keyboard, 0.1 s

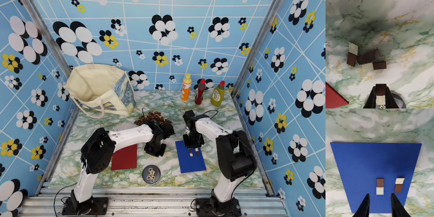R 152 831 403, 0 100 -1, 99 0 11, 30. L -46 842 365, -1 100 -1, 95 1 -32, 13. Camera 886, -1 77 63, 100 1 0

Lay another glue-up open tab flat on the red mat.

R> a5 s3 L> a17 w2 q2 x4
